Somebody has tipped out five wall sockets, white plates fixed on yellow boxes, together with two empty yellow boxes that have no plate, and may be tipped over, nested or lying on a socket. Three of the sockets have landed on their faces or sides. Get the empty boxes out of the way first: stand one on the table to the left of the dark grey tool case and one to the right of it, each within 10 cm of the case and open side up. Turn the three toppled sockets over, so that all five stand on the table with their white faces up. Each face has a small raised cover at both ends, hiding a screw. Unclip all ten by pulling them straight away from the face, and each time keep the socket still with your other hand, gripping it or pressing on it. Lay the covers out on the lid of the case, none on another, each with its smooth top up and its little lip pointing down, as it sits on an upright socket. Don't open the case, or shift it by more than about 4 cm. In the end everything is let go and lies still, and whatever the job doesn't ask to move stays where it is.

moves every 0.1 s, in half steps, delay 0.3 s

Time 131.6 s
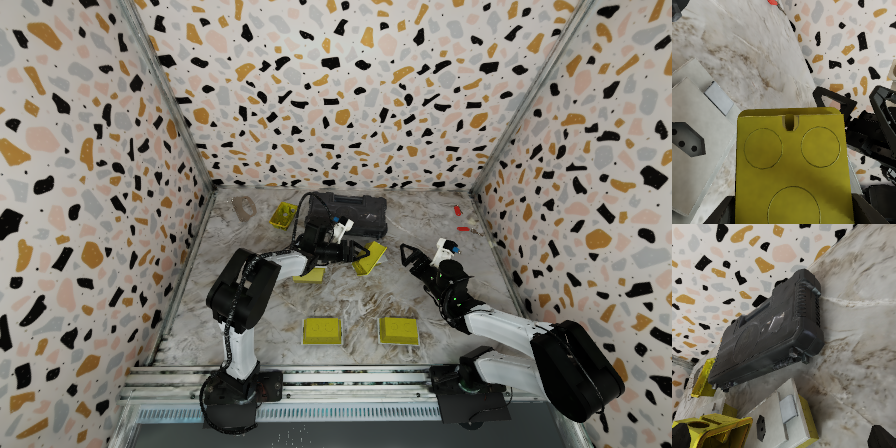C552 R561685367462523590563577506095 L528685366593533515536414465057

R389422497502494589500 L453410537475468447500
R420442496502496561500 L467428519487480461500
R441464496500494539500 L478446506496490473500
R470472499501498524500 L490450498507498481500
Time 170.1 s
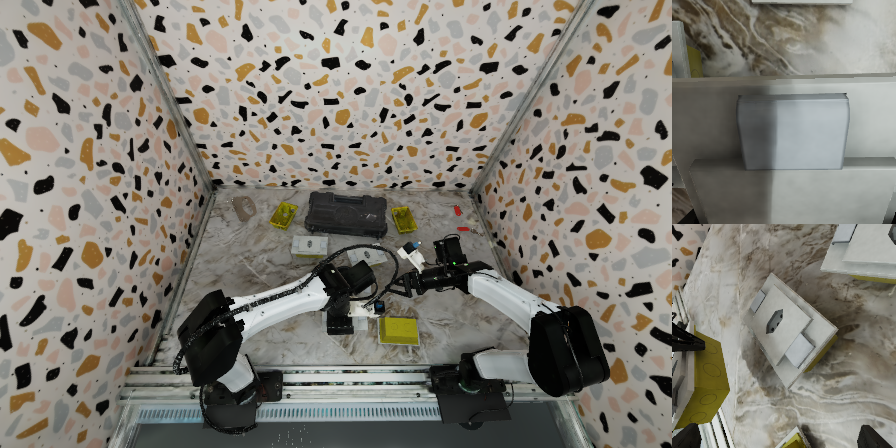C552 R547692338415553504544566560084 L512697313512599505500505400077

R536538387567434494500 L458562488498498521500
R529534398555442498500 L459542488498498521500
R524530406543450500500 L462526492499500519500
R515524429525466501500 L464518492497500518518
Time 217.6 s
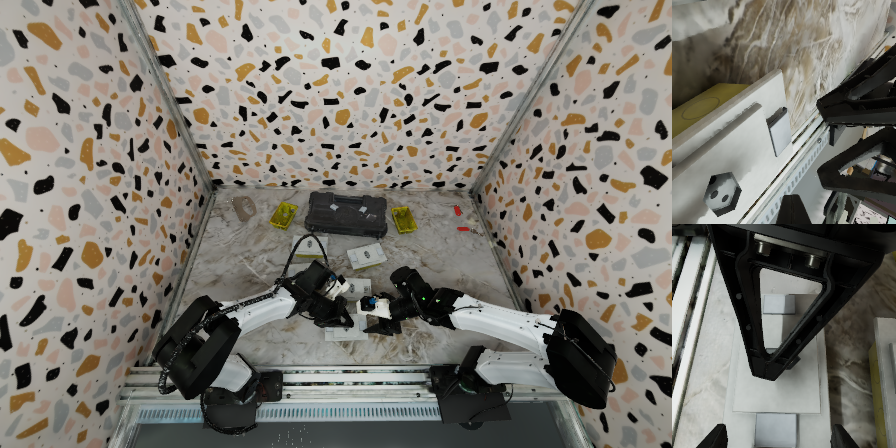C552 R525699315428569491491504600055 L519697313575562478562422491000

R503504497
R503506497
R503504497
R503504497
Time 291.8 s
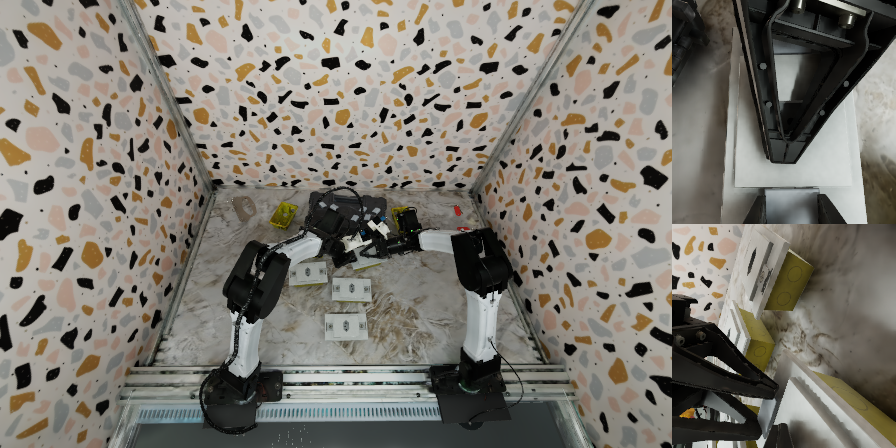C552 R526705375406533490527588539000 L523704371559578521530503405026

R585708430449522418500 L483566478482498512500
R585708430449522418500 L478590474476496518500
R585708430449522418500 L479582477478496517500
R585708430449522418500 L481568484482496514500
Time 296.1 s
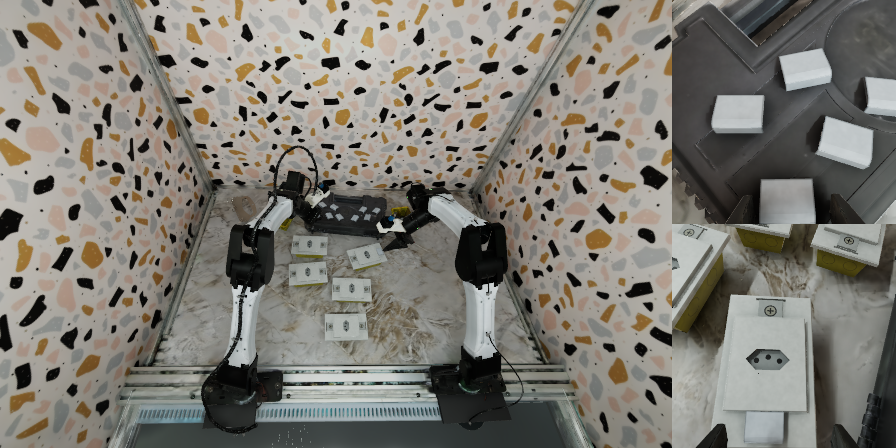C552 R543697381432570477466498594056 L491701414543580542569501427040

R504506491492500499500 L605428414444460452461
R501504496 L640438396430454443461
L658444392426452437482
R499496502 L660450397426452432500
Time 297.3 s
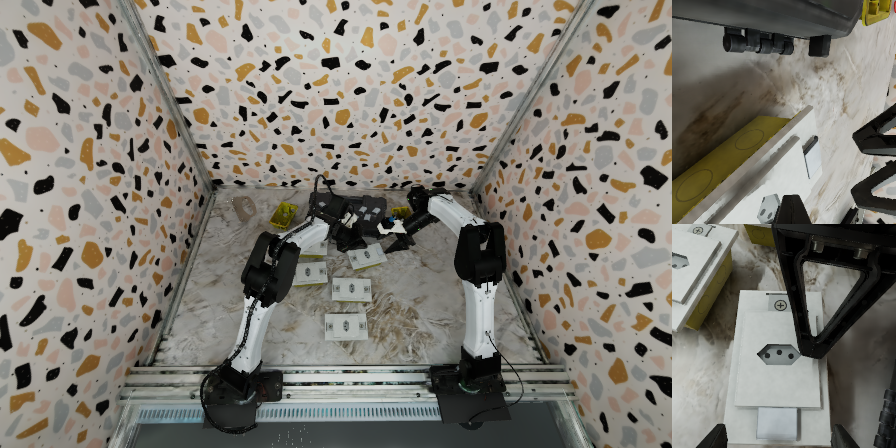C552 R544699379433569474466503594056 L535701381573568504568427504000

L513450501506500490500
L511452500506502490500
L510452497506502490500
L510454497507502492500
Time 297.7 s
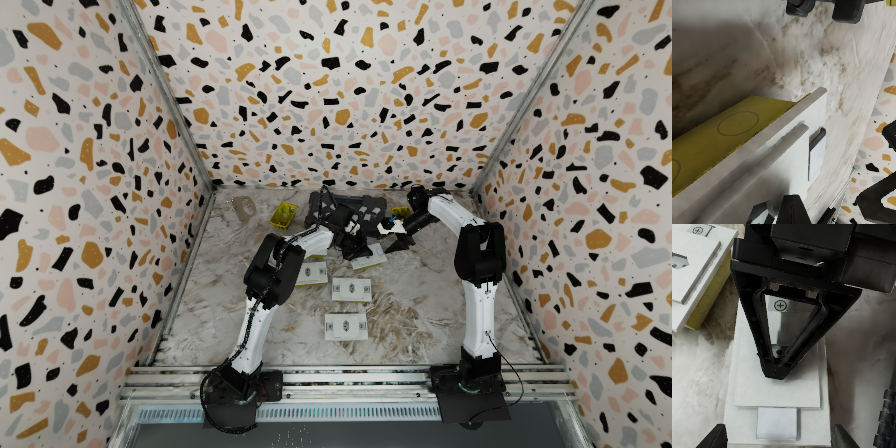C552 R544698379433569474466503594056 L538703377575566502565425515000

L508458497507502492500
L506474496504502495500
L504494495
L500510496
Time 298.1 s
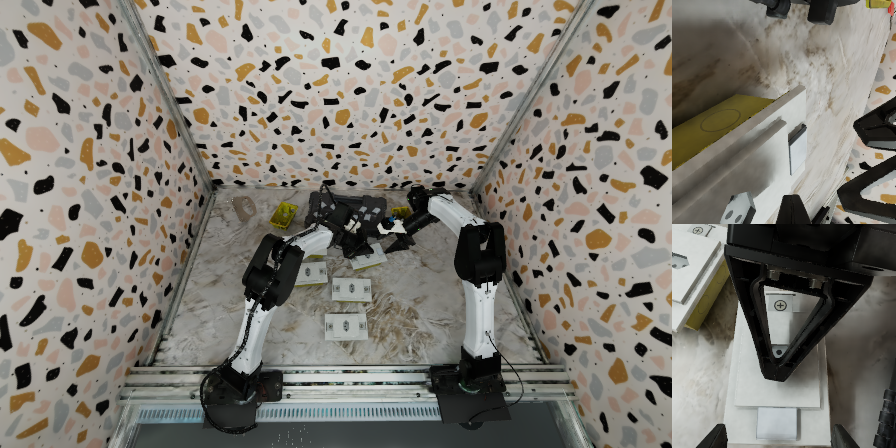C552 R544698379433569474466503594056 L539699378577564504563423514000

L499512497
L499512497
L498512499
L498510499
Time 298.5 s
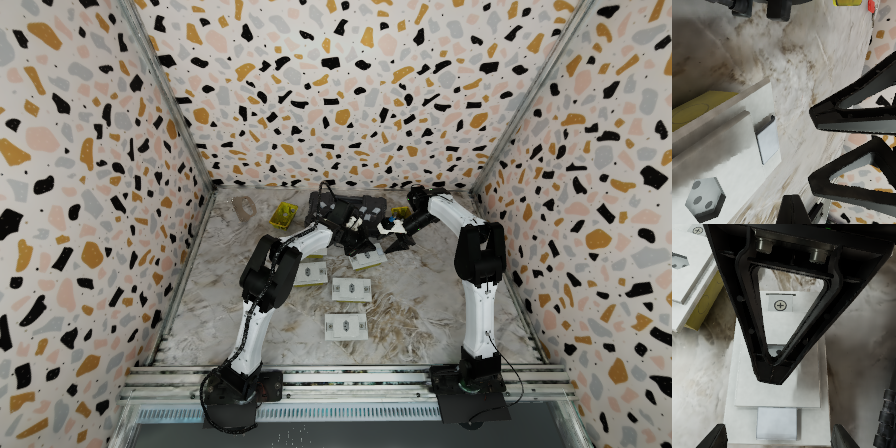C552 R544699379433569474466503594056 L540696377579562504561422512000

L498510499
L498510499
L498510499
L498510499
L498510499
L498510499
L498510499
L498510499
L498508499
L500506500
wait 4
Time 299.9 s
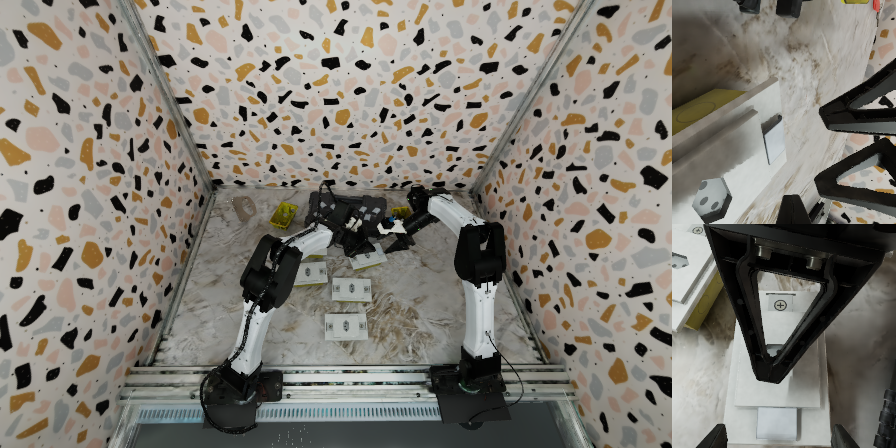C552 R544699379433569473466503594056 L540697377578562504561422512000

hold
R493512502504500501500 L501520503
R486524503506502502500 L503540503503500499500
R486536499 L503550503
R487542495500502500500 L502550501502500501500
R491536496 L503524503
R491534496498500499500 L503512503
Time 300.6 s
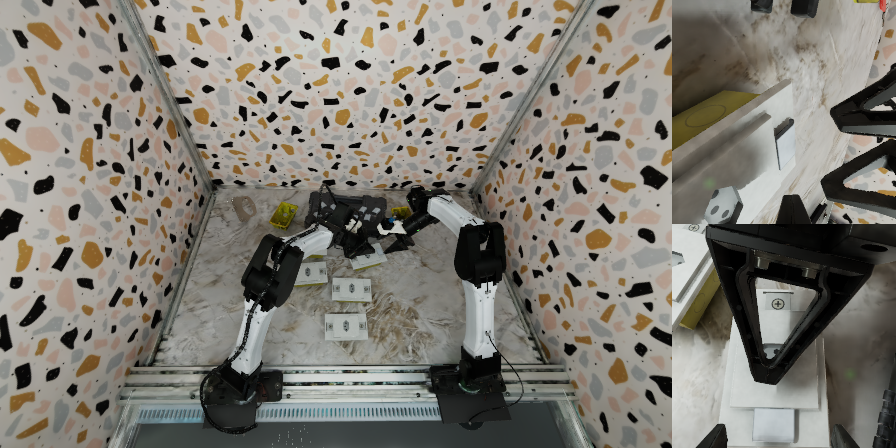C552 R544701379432569474466502594056 L539701377578563503562423513000

R498534495497500497500 L501516503
R502532494498500493500 L501522503
R502522494500500494500 L476562480492498516500
R502518494500500494500 L451604455476494534500
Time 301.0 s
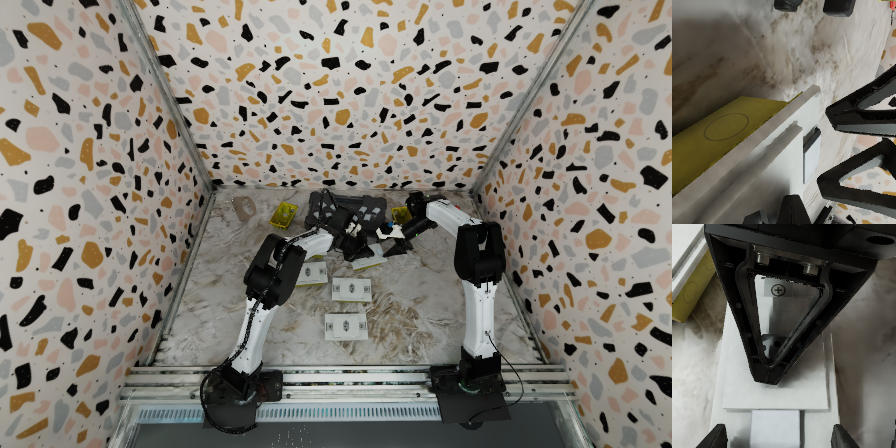C552 R544705379432569475467502594056 L540703377578562503561422513000

R502518494500500494500 L426642432463490550500
R502518494500500494500 L403682408450488566500
R502518494500500494500 L380718389438484581500
R502518494500500494500 L355756366426482596500
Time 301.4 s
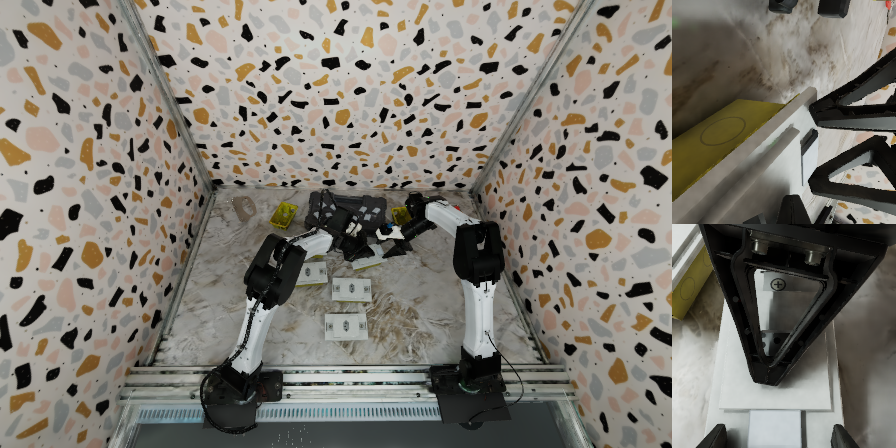C552 R544706379432569474467503594056 L540704377579561503560421511000

R502516494500500494464 L356750368426482596500
R502516494501498492464 L358748369427482594500
R504518495502498490480 L358748369427482594500
R503516497502498490495 L358746369427482594500
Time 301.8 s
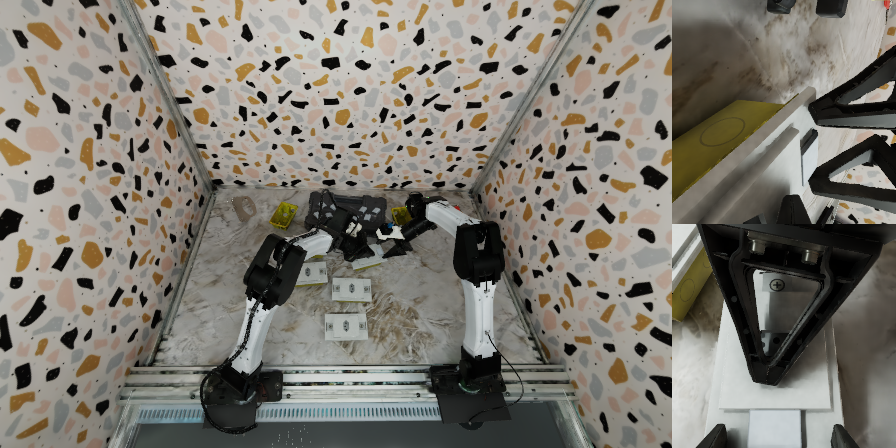C552 R544706379431568474468503595048 L540704377579561503560421510000

R503516497502498490495 L358746369427482594500
R503516497502498490495 L358746369427482594500
R494494493501498498505 L358746369427482594500
R487472490498500506500 L358746369427482594500
R484450492500500511500 L358744369427482594500
R480428496502502516500 L358744369427482594500
R483426504507502516500 L358744369427482594500
R486426509512502513500 L358746369427482594500
R486426509512502513500 L358746369427482594500
R486426509512502513500 L358746369427482594500
R486426509512502513500 L358744369427482594500
R486426509512502513500 L358744369429482594500
R486428509512502513500 L358744369427482594500
R486430509509502514500 L358746369427482594500
R488448508508500512500 L358748369427482594500
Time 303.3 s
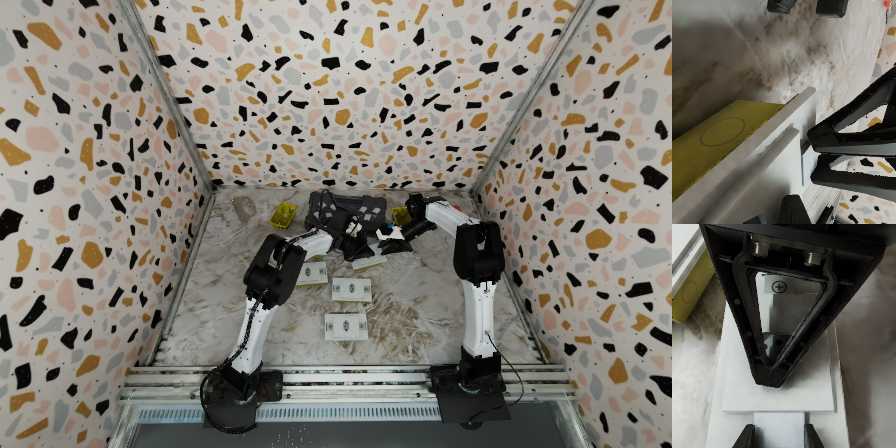C552 R544706379431568474468504595026 L540704377579561503560421510000

R499504497 L358746369427482594500
R506552490485500494500 L358744369429482594500
R508560490484500492500 L358744369429482594500
R507554492486500492500 L358744369427482594500
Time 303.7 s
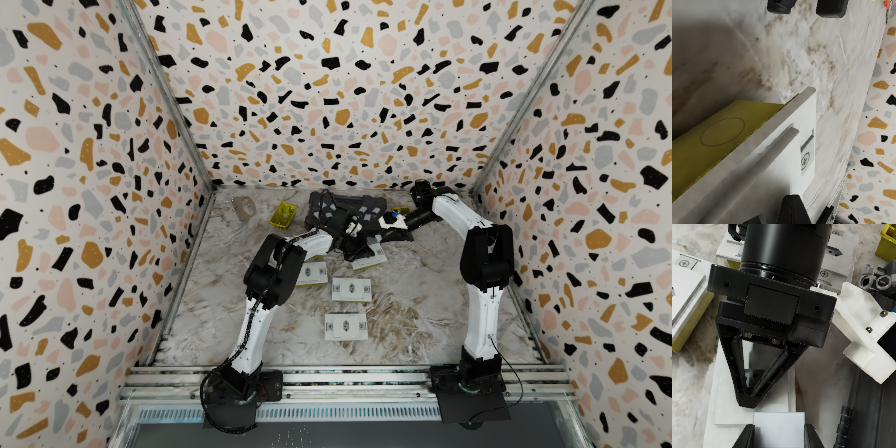C552 R541690382425564482469490594026 L540704377579561503560421510000

R507540494492500493500 L358748369427482594500
R507518498498500495500 L358748369427482594500
R506506502 L358746369427482594500
R505500504 L358746369427482594500
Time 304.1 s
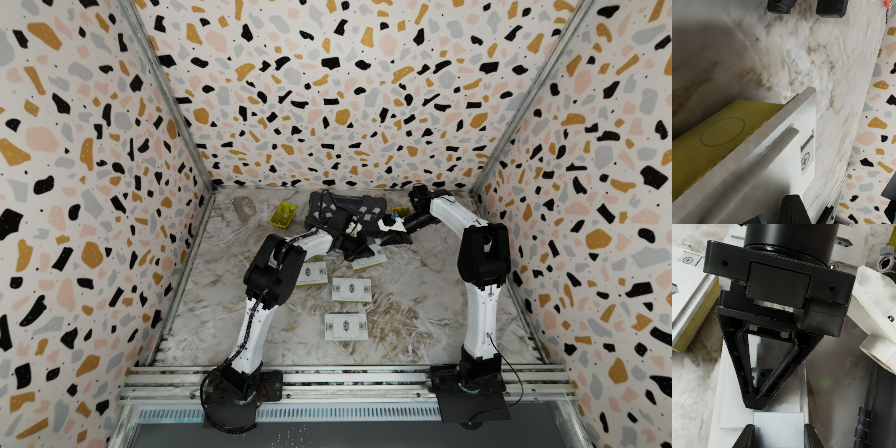C552 R541695380425563478469496595026 L540704377579561503560421510000

R503500503 L358746369427482594500
R503498503 L358746369427482594500
R502498505 L358744369427482594500
R500496504 L358744369427482594500
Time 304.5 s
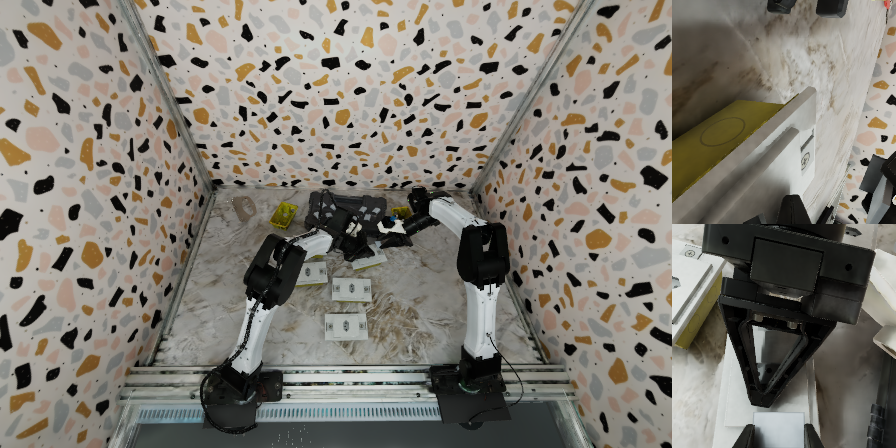C552 R542697380426564477469498595026 L540704377579561503560421510000

R499496504 L358744369427482594500
R499496504 L358746369427482594500
R499496504 L358746369427482594500
R501496503 L358744369427482594500
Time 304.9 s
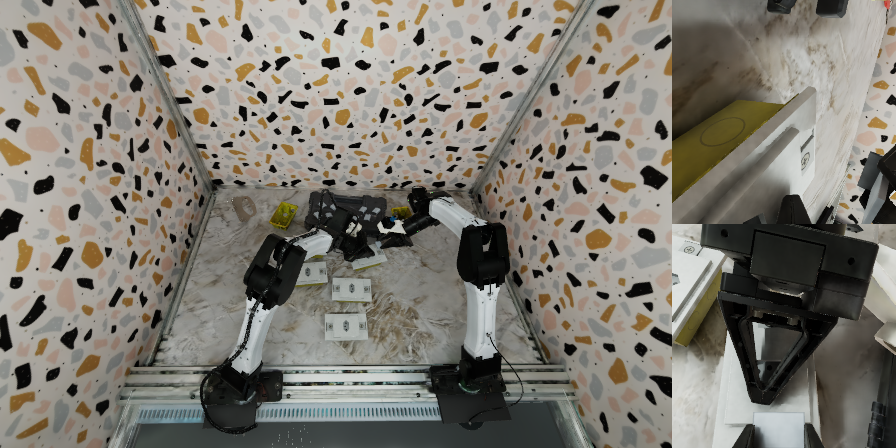C552 R542697380427564477469498595026 L540704377579561503560421511000

R499496502 L358744369429482594500
R499496502 L358744369429482594500
R499486534501516496500 L382700391440484577500
R504474566502534494500 L406656412452488563500
R507458612501562492500 L431616434465490546500
R510446644498584493500 L454574458475494531500
R515452658498594495500 L479530481486496514500
R519456664501596498500 L504492501496500500500
R514472641504580501500 L496470499
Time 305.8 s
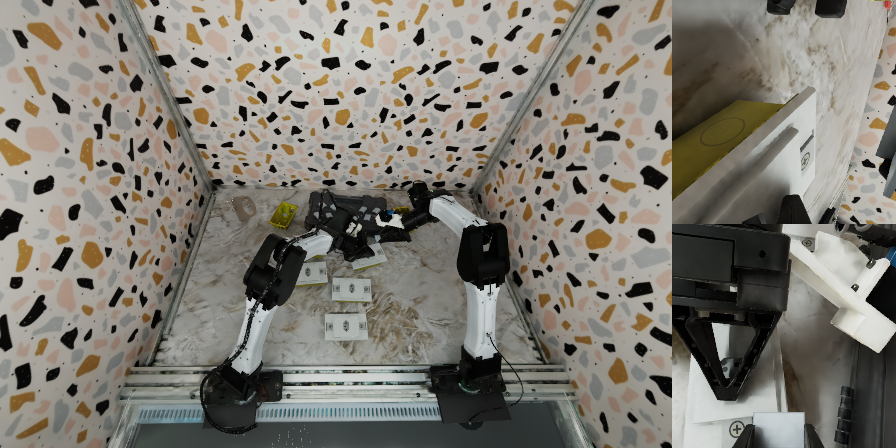C552 R542696388427567488484500599026 L540704377579561504561421510000

R508488617507562503500 L486454497494500504500
R502522576506538502500 L469446492
R500552545504520501500 L452440490500504500500
R500564522500510500500 L416430484503506497500
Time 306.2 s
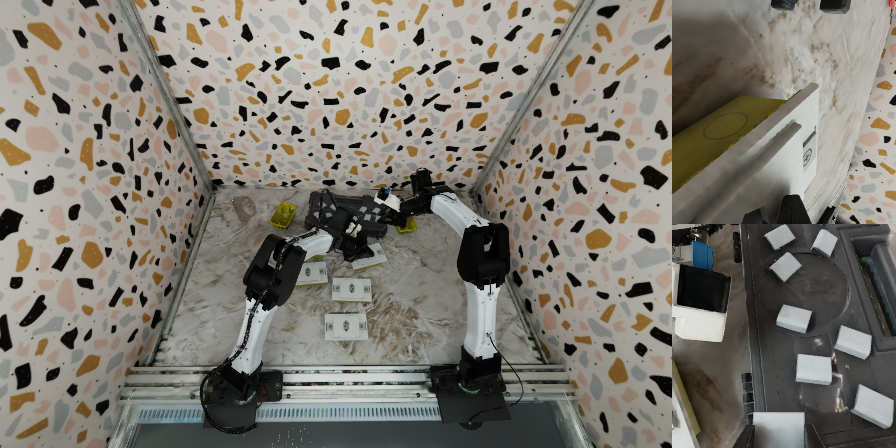C552 R544693407430570515523502597026 L539703376578563503562422512000

R502566507497506501500 L380424483506508496500
R501538509 L353422481504506495540
R500510511503502503500 L345420480504508495540
R499498514505502504515 L363422483507506494526
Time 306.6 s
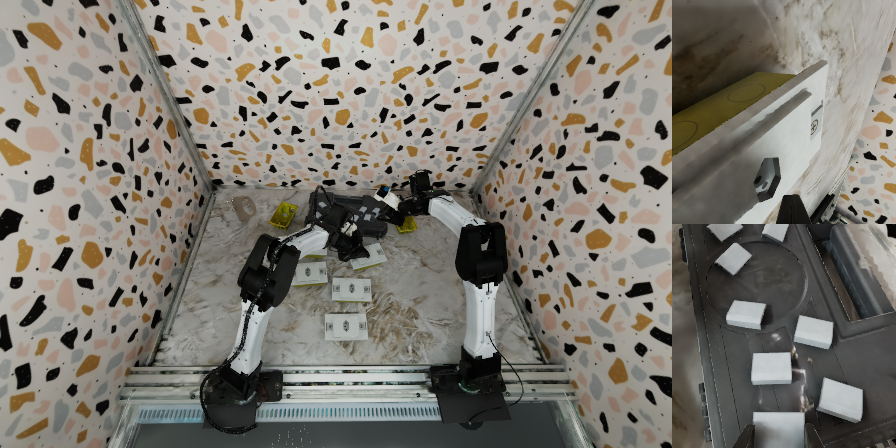C552 R545699412433570522534503594026 L532700374576565499564425514000

R497498514505502504515 L381426486509506495500
R495498513505500504510 L419444488509504495500
R495498513 L445456493507504494500
R500478504501500503500 L474460496509504495500
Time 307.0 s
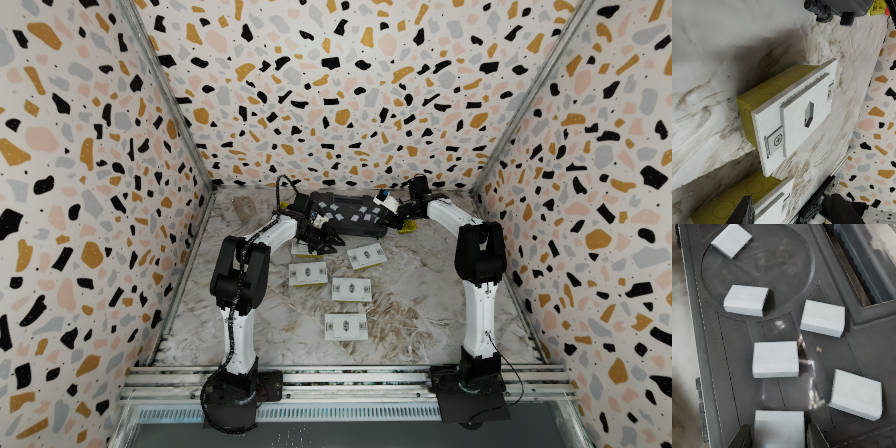C552 R545702411433571521534504594035 L508692376577564502563424515040

R504458495497500501500 L489460496509504495500
R509430488500498504500 L496460499509504495500
R514410482502496505500 L497458501509502495500
R531412460504496506500 L497458501509502495500
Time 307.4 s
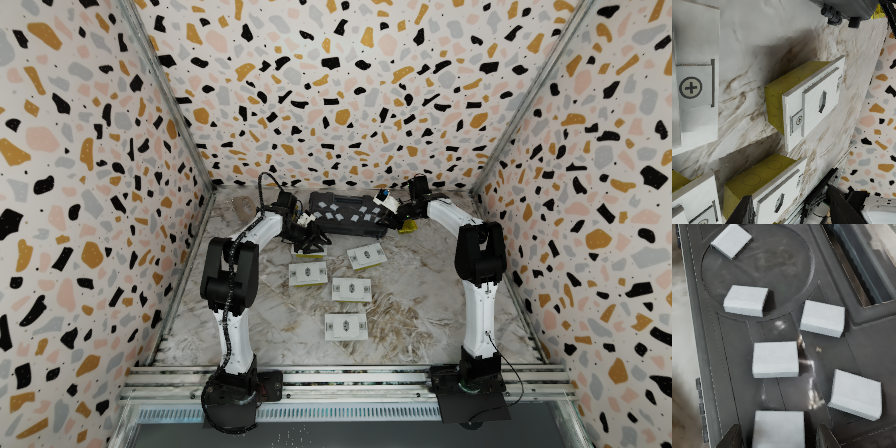C552 R545701411433571521534505594040 L499691375576565501564424515040

R545412447508496507500 L497460501509502493500
R546424449511498504500 L497462501509502495500
R539448460510500502500 L497470503506500496500
R520468478508500501500 L499484502
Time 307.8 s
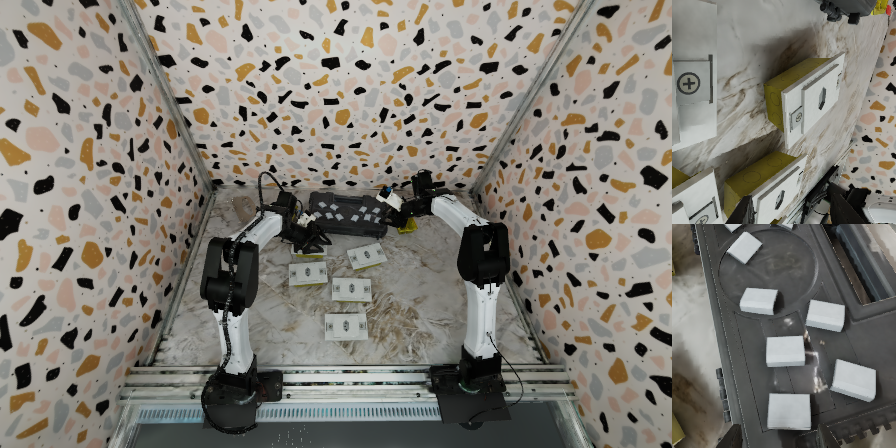C552 R548696408433571519534507594040 L499690374577564501563424514040

R507482488506498502500
R501480496507498503500 L501506498
R501476498507498503500 L500506500
R501476498507498503500 L500506500
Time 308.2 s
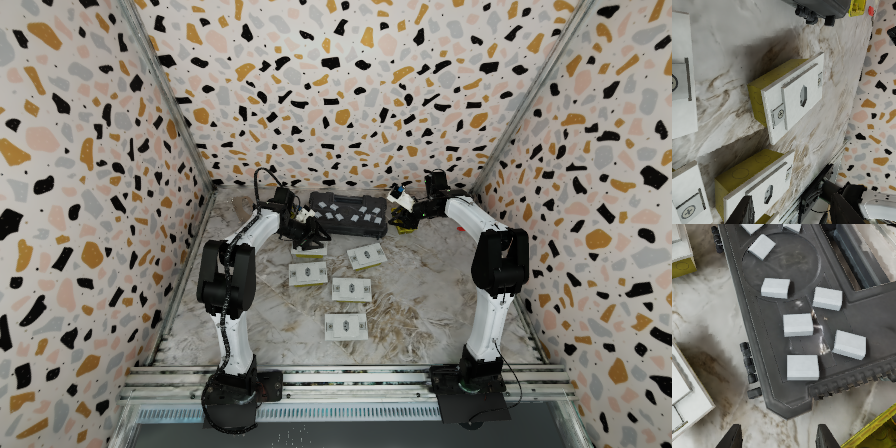C552 R553690403433571521536506593040 L499685375578562503562422511040

R501476498507498503500 L500506500
R500476500507498503500 L500506500
R499480502507498503500 L500506500
R499486502 L500506500
L500506500
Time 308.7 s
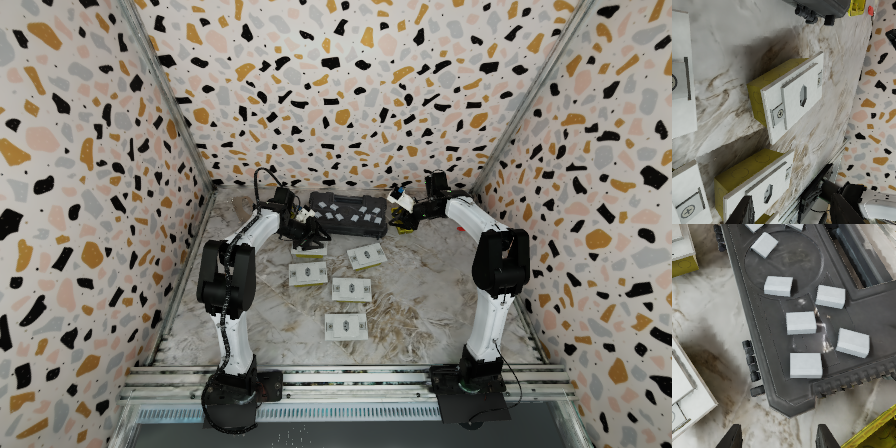C552 R554689402433571521535505593040 L499685375578562503562422511040

L500506500
L500506500
L500506500
L500506500
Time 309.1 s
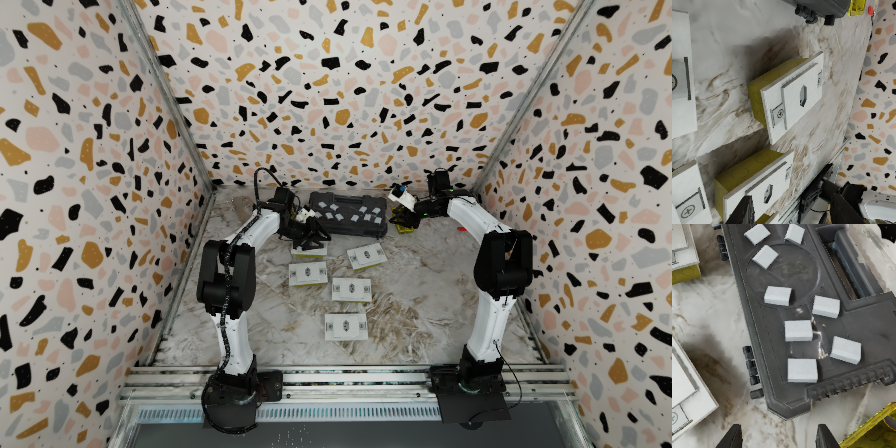C552 R553687402432569523534503594040 L499685375578562503562422511040

L500506500
L500506500
L500506500
L500506500
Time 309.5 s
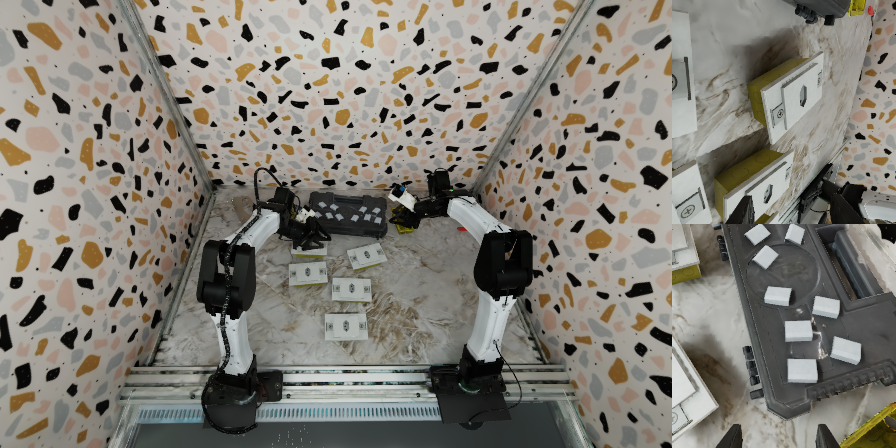C552 R553687402432569523534503594040 L499685375578562503562422511040

L500504500
L500506500
L500506500
L500504500
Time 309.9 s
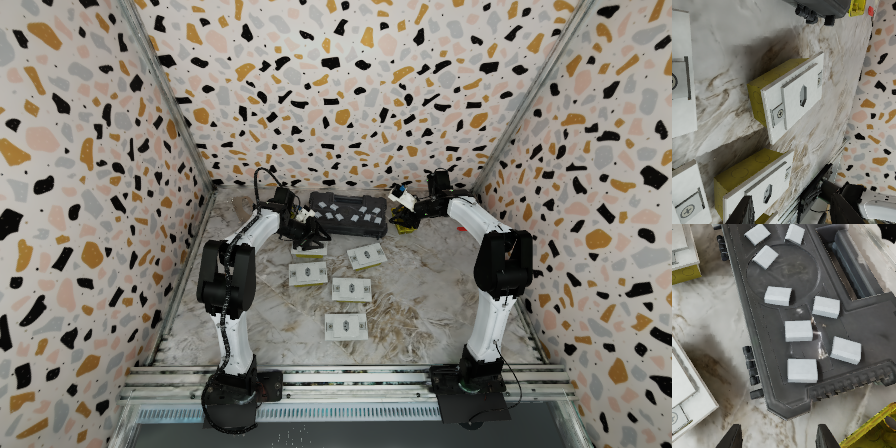C552 R553687402432569523534503594040 L499685375578562503562422512040

L500504500
L500504500
L500504500
L500504500
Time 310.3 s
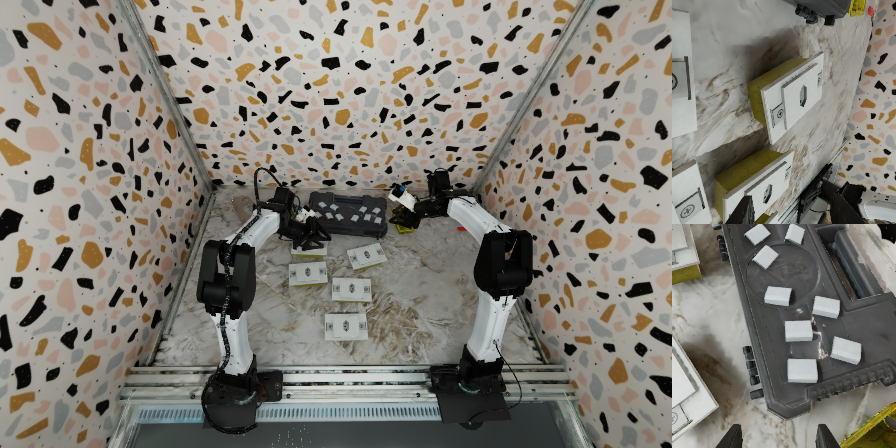C552 R553687402432569523534503594040 L499685375578562503562422512040

done
